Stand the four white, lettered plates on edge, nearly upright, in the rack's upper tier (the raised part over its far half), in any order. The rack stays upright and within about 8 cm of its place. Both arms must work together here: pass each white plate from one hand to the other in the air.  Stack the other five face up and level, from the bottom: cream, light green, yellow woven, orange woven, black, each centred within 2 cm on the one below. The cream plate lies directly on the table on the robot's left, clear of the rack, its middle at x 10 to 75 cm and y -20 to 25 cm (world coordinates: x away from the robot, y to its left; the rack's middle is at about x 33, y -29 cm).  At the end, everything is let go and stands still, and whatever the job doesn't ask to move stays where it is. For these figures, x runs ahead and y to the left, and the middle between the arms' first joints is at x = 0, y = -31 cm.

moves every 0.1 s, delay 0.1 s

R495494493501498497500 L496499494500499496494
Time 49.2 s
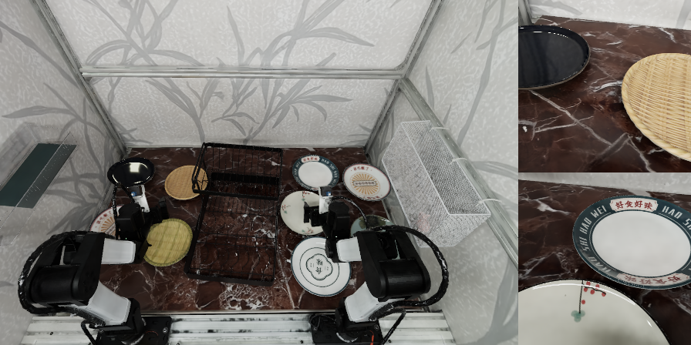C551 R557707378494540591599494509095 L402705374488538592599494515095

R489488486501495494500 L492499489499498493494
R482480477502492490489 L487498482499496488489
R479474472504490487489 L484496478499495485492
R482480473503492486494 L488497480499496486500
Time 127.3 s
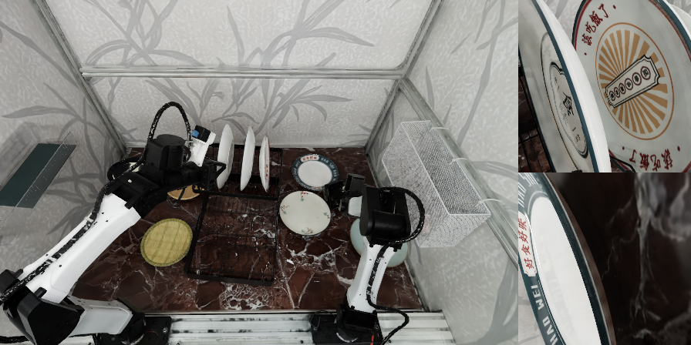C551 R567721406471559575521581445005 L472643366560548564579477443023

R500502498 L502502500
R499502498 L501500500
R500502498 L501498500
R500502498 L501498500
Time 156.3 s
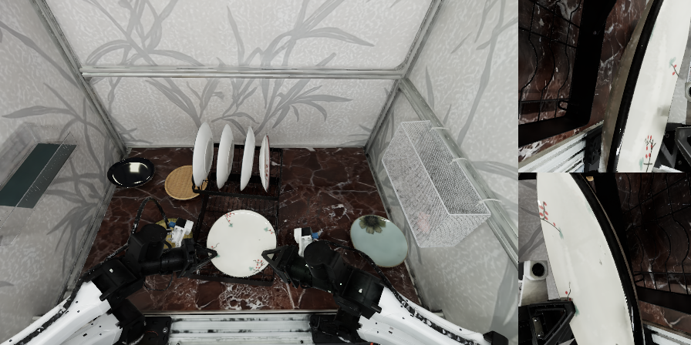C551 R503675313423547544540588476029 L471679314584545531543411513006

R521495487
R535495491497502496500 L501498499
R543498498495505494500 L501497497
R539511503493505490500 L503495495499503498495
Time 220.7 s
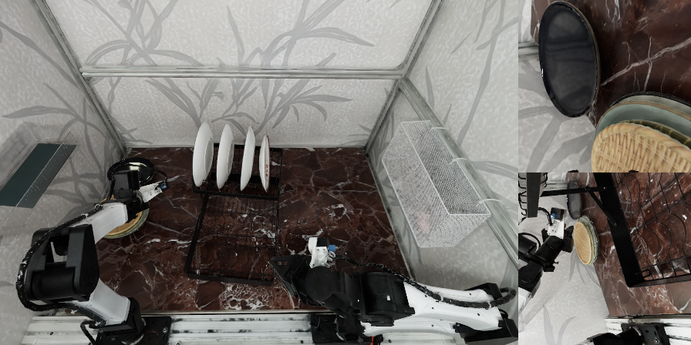C551 R508662304433550554538586467028 L386698383464568564537573442027

L499504527500483503500
L500505532500483503500
L501505525500485503500
L496506516499487503500
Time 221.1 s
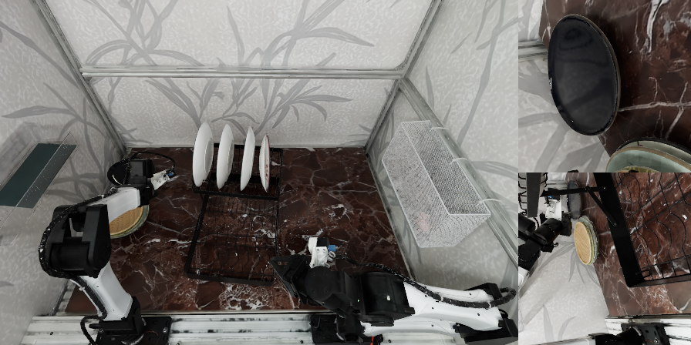C551 R508662304433550554538586467028 L388699394457567561543574448027

L491507511499488503500
L490509509498490503500
L491509508498492503500
L493507506498493503500
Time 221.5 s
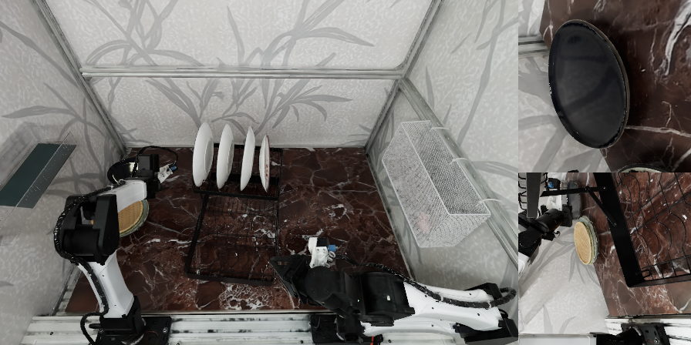C551 R508662304433550554538586467028 L388702400453567558546574452027

L494505505499494503500
L494503504499494503500
L494504504499494504500
L494503505499494504500
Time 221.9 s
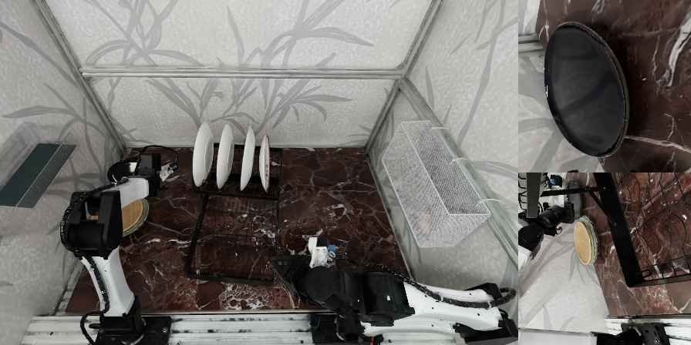C551 R508662304433550554538586467028 L387704402451567556547574453027

L495503504499494503500
L495501501499495503500
L496499499499496503500
L497499498498496503500
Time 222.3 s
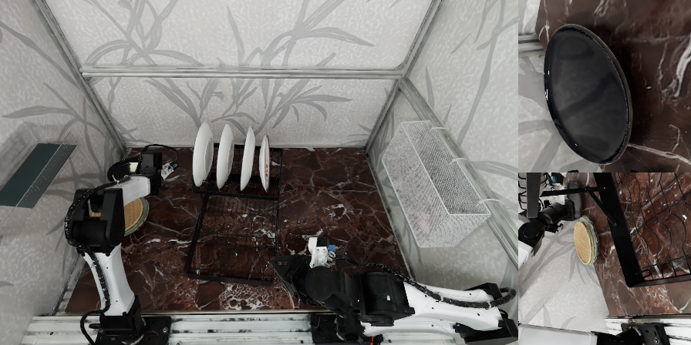C551 R508662304433550554538586467028 L387705404450566556548575454027

L497499498498496503500
L497499498498496503500
L497501497498497503500
L497502496498498502500
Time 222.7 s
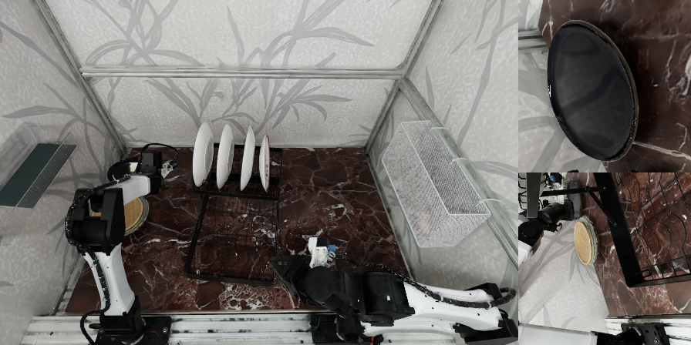C551 R508662304433550554538586467028 L386704404448566554548575455027

L499503497
hold
hold
hold
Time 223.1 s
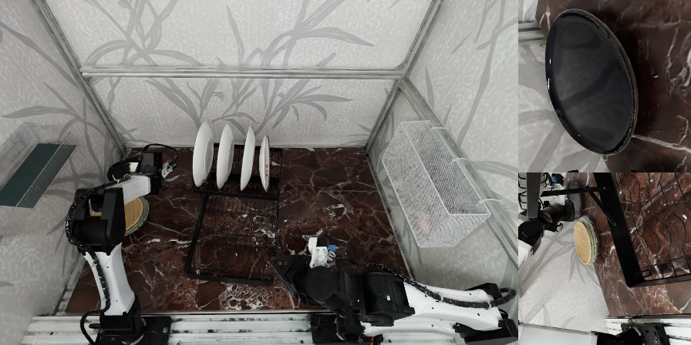C551 R508662304433550554538586467028 L385705403446566553548575455027

L502500501
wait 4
L498509503
L495518505
L493526508
L493527510
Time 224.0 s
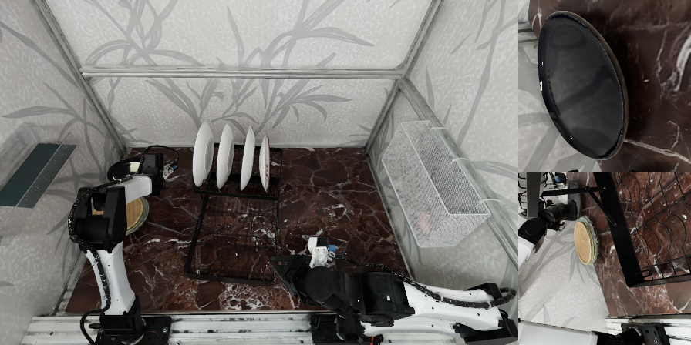C551 R508662304433550554538586467028 L385709403446567552547575453027

L491525511
L489522512504501500500
L488512512504501500500
L488503513504501500500
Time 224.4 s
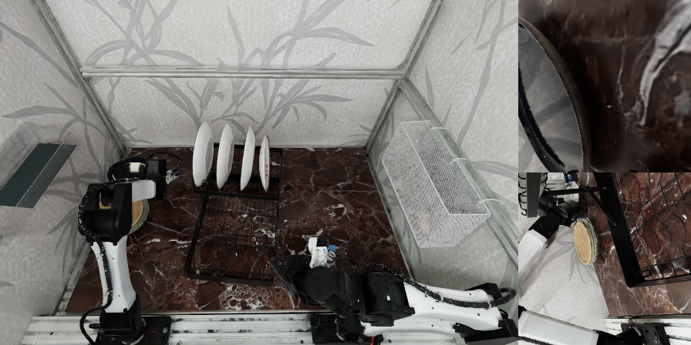C551 R508662304433550554538586467028 L384719405446567551548574453027

L487498514503501500500
L485498515
L484498515
L484499514
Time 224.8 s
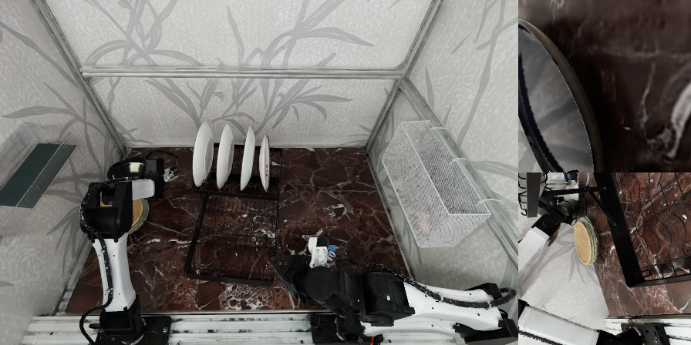C551 R508662304433550554538586467028 L381719409445566552548575455027

L489500509500502500496
L493502504
L497505500499502500481
L498506499499502500484
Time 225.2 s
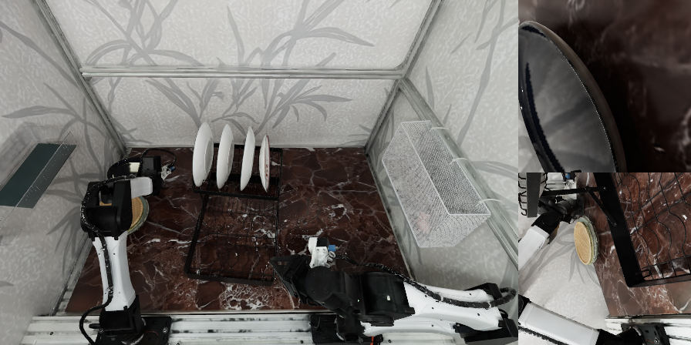C551 R508662304433550554538586467028 L379719411446565553548576455019

L498504499500501500485
L497500500501501500493
L497500500501501500494
L497499500501501500494
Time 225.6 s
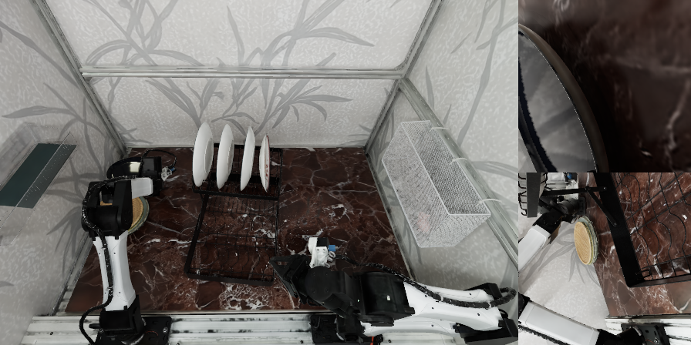C551 R508662304433550554538586467028 L379720411446566552548575454006

L497500500
L498488500
L498476499502501501494
L499459498503501502494
L500442497503501503494
L502425493504501503494
L500429498507500504494
L501419499510499505494
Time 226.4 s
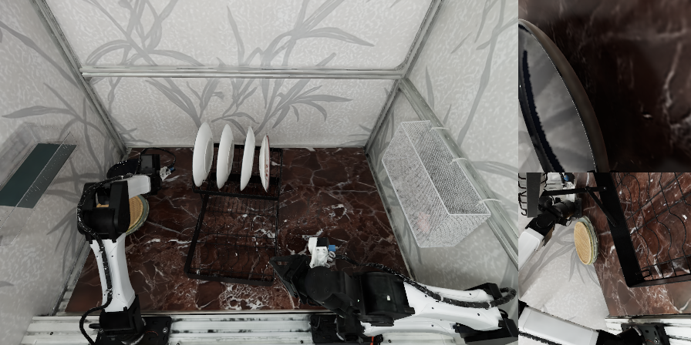C551 R508662304433550554538586467028 L379715408447569549548572450006

L504417491511497505494
L503427493511497505494
L507421485512495505494
L506427478513493505494
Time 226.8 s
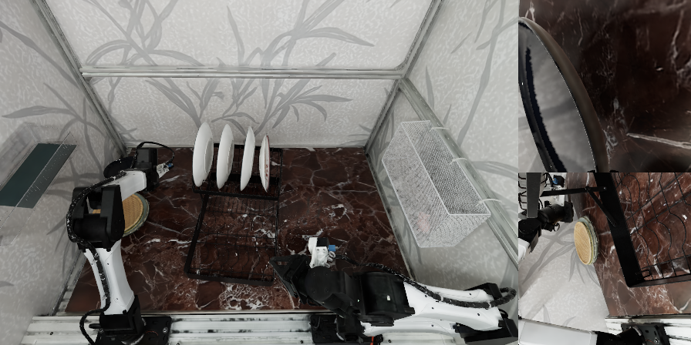C551 R508662304433550554538586467028 L382705404448570549547571448006

L505433467511491505494
L503436462511490505494
L497443476512491506494
L496449474512490506494
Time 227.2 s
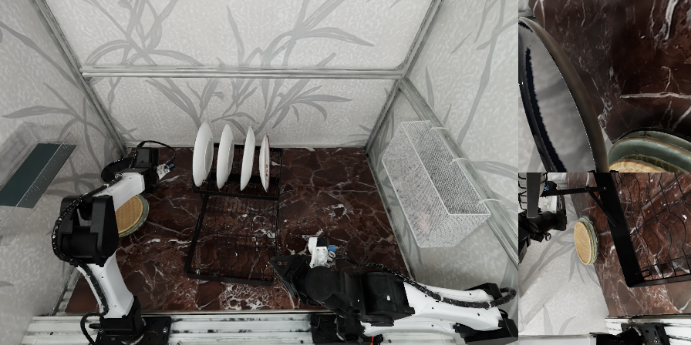C551 R508662304433550554538586467028 L387696394448571547549570448006

L496453470512490506494
L498455460510489505494
L496455471511490505494
L495455472512490505494
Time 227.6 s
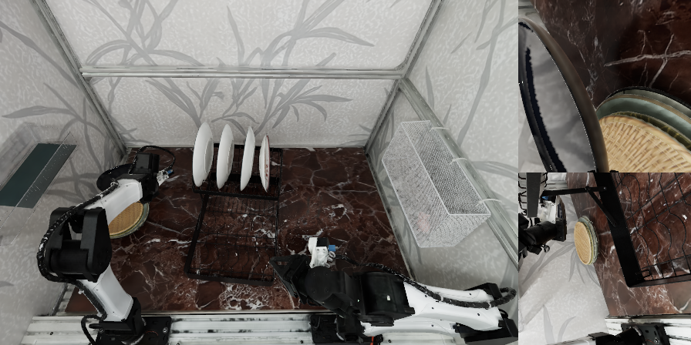C551 R508662304433550554538586467028 L389693383447572544551569448006

L495459469512490506494
L496464462510490506494
L495465469510490506494
L493465475511490506494
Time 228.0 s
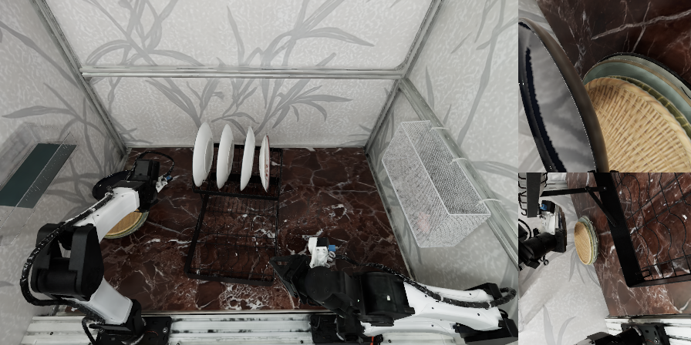C551 R508662304433550554538586467028 L391691372446573542554568450006

L491467479511491506494
L491469479511491507494
L491469482510492507494
L491469486510492507494
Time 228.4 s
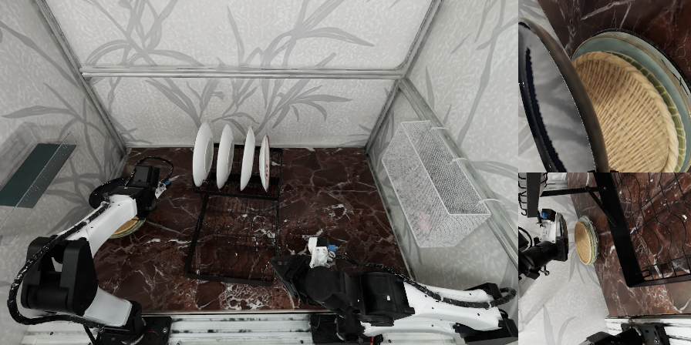C551 R508662304433550554538586467028 L392690365446574540556568453006

L490469489510493507494
L490470489510493507494
L489471489510493508494
L490471490510493508494
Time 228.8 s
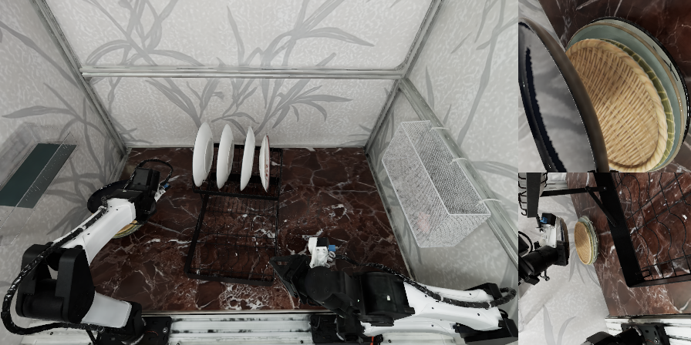C551 R508662304433550554538586467028 L393689361446574539558567454006

L490471491510494508494
L489471494510494508494
L489471496510494508494
L488472499510494508494
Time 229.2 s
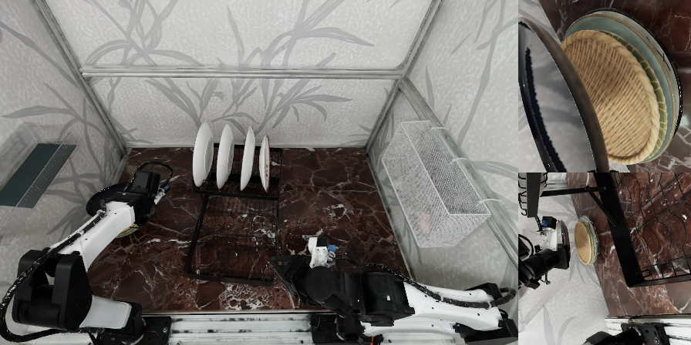C551 R508662304433550554538586467028 L393689359445574539559567454006

L489472499509495509494
L488472500509495509494
L488472500509495509494
L489474500509495508494
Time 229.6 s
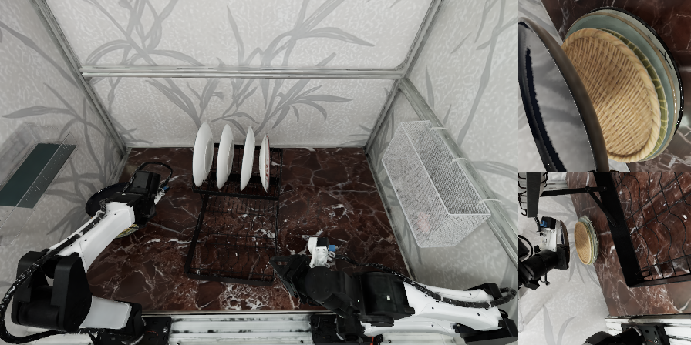C551 R508662304433550554538586467028 L393688358445573540558568455006

L490480500507495507494
L492487501505496506494
L494493502503498504494
L497496503502499502494
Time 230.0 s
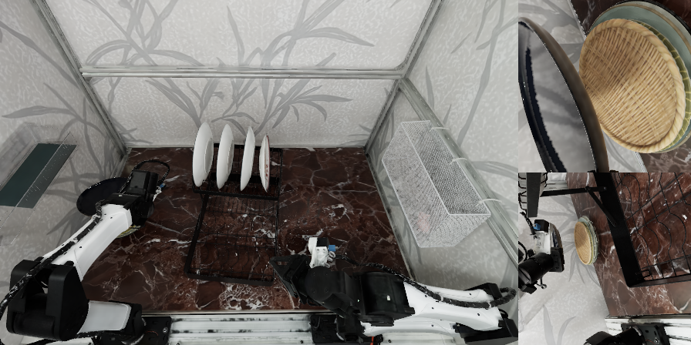C551 R508662304433550554538586467028 L391683358440568542556573461006

L499497503
L500499502
hold
hold
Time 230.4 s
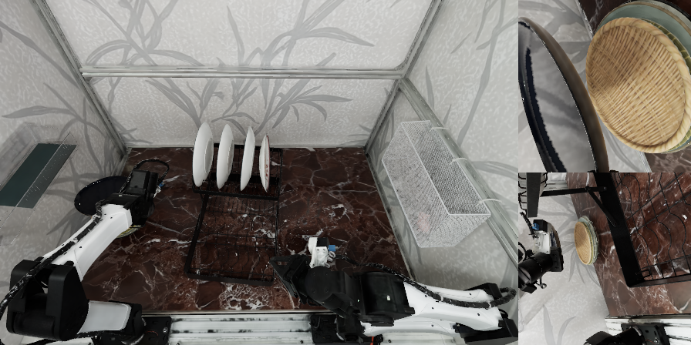C551 R508662304433550554538586467028 L390682358438566542555575463006

hold
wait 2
L500510500
L499520499498501501494
L499533497498502501494
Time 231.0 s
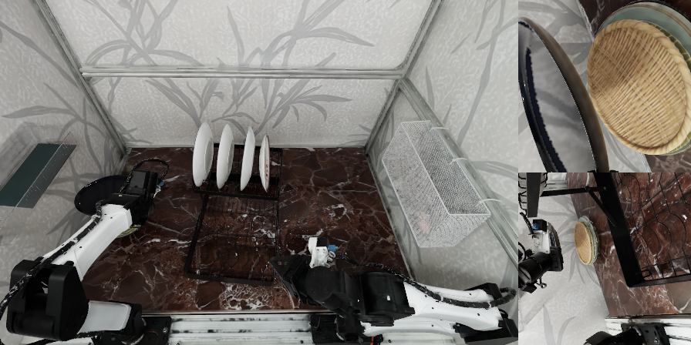C551 R508662304433550554538586467028 L390683359438566543555575464006

L498543495496502502494
L498545496496502502494
L499542500497502502494
L499536502
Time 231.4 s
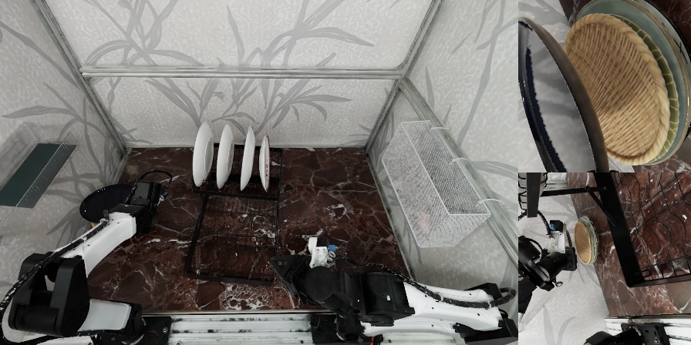C551 R508662304433550554538586467028 L390694356438566542554575461006

L499532503
L499526502500502501494
L499523501
L498517500
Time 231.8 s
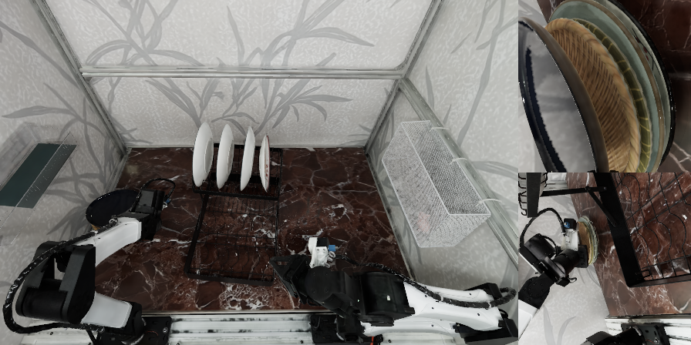C551 R508662304433550554538586467028 L390702357438566543552575460006

L498512500
L498509499498500500514
L498509498498500500512
L499511496496500500510
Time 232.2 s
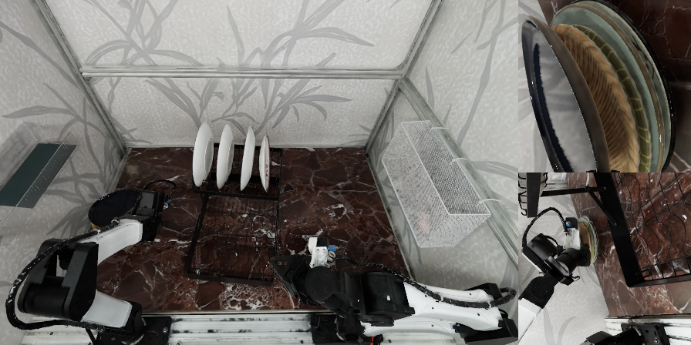C551 R508662304433550554538586467028 L390703358437564545551577462013

L501515494494501498500
L501515493494501498500
L501514493494501498500
L502509494495501498500
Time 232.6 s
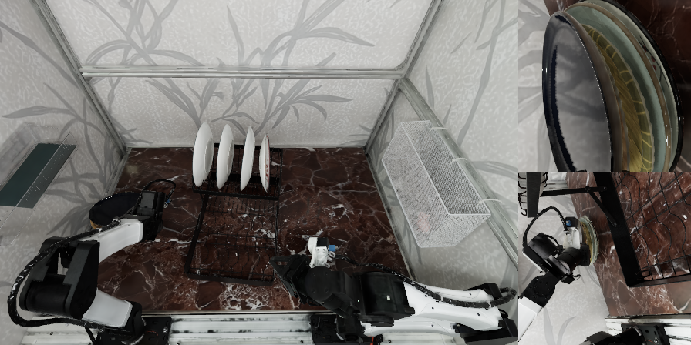C551 R508662304433550554538586467028 L389703358436563545550578463018

L502504495496501498500
L504501494496501497500
L507498493496501496500
L509496493497501496500
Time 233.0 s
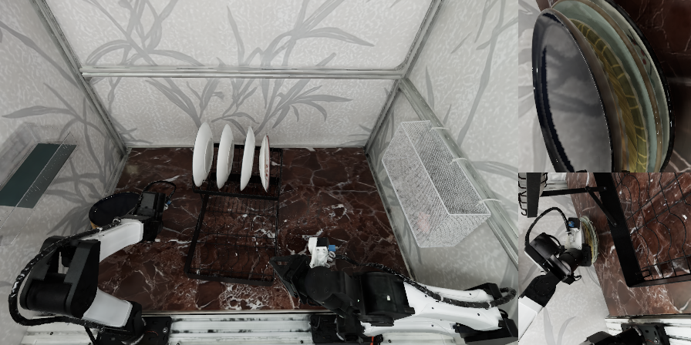C551 R508662304433550554538586467028 L389704357436565542550576459018

L510492495499501496500
L512488498502501496500
L513486499503501496500
L514486499503500496500
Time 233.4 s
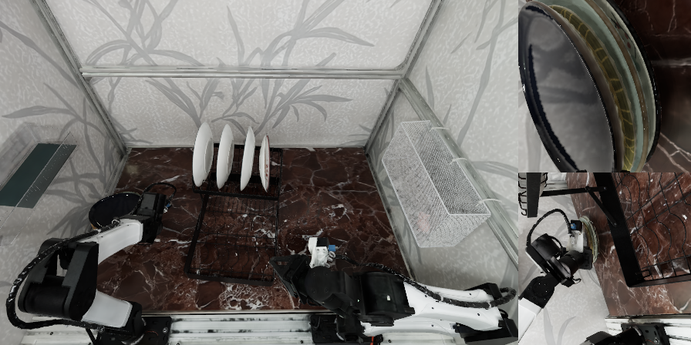C551 R508662304433550554538586467028 L390704354437566540551574457018

L514487496501500497500
L515486492
L515483489
L514475485
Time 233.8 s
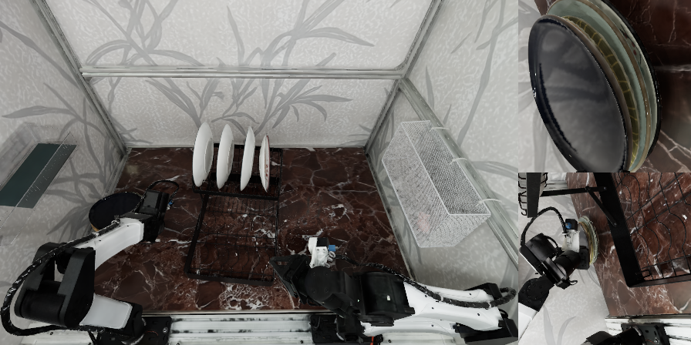C551 R508662304433550554538586467028 L393701354438566542552575459018

L512470482
L496466478499500498510
L480464474498500498510
L474473477496501499507
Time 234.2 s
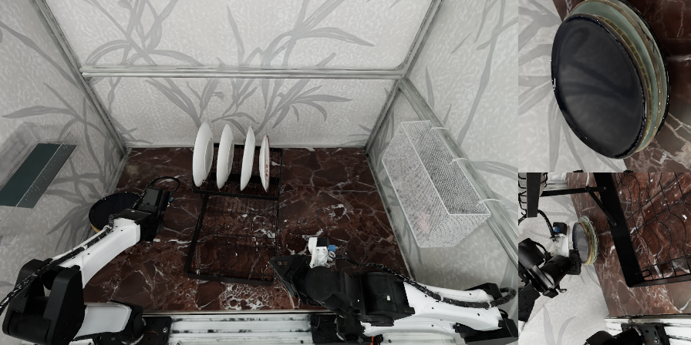C551 R508662304433550554538586467028 L394691351438565544552576462024

L478484483494502498500
L489496490493505498500
L495499494493506497500
L497497496496506496500
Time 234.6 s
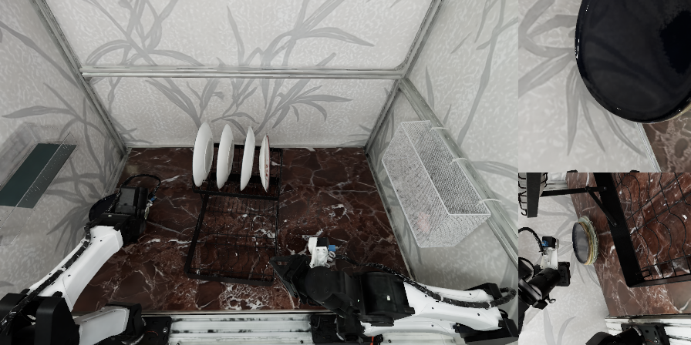C551 R508662304433550554538586467028 L385684347435564541552577463028

L499497496497505496500
L500497497498505496500
L501497498498505496500
L500497499499505496500
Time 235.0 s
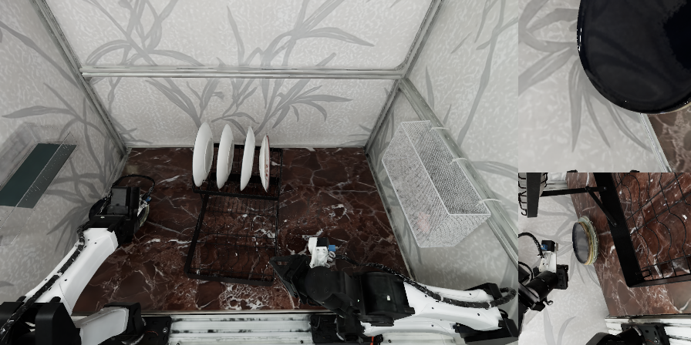C551 R508662304433550554538586467028 L381683345435565540552576461028

L501497499499504496500
L504498501500504496500
L507498502500504496500
L508499502500504496500
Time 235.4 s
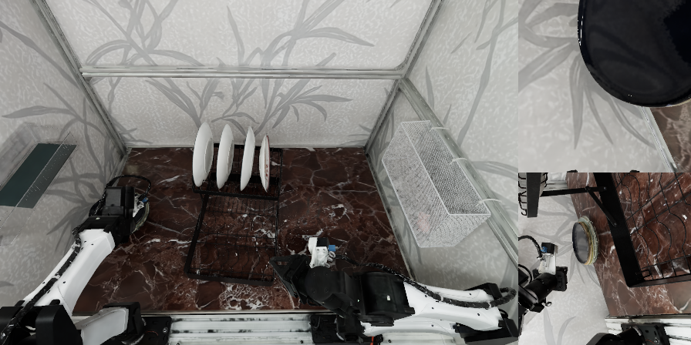C551 R508662304433550554538586467028 L380683345435565539551576460028

L508498502501504496500
L508498502501504496500
L507498502501503496500
L505499501500502497500
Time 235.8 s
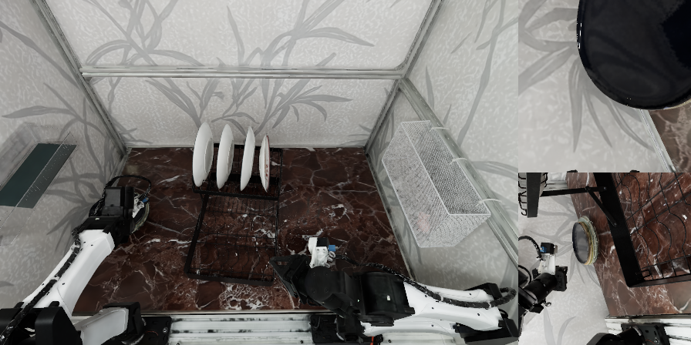C551 R508662304433550554538586467028 L380682345437566541552575459028

L503500500
L502501499
L501501499
hold
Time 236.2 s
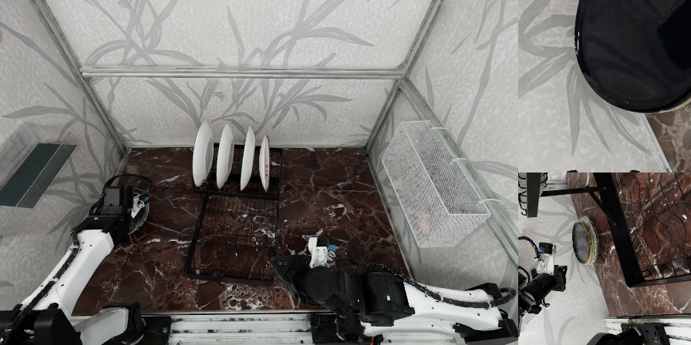C551 R508662304433550554538586467028 L381682345439568542553574458028

hold
hold
hold
hold
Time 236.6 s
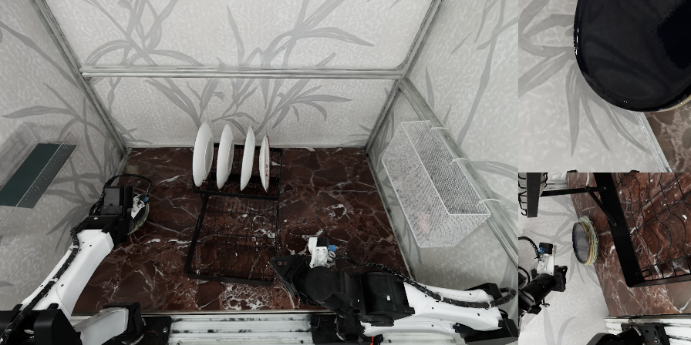C551 R508662304433550554538586467028 L381682345439568542553574458028

hold
hold
hold
hold
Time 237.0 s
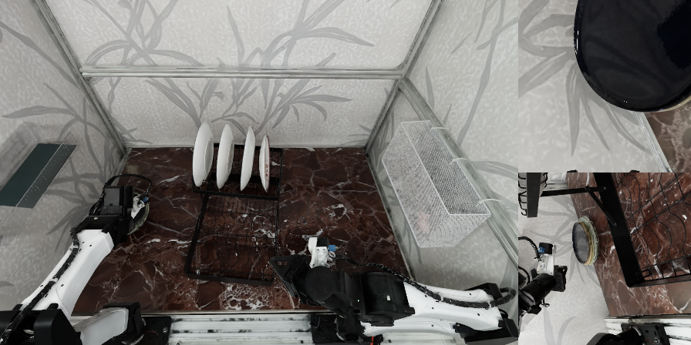C551 R508662304433550554538586467028 L381682345439568542553574458028

hold
hold
hold
hold
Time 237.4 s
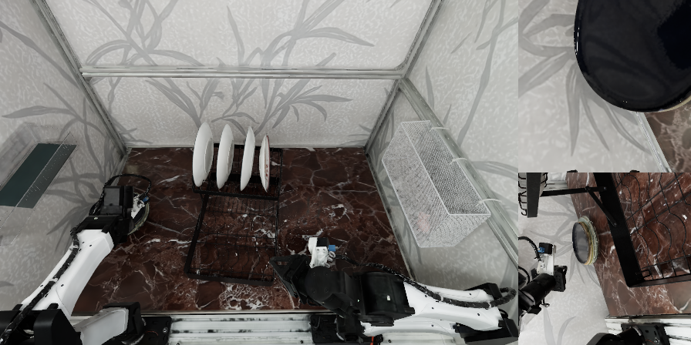C551 R508662304433550554538586467028 L381682345439568542553574458028

done
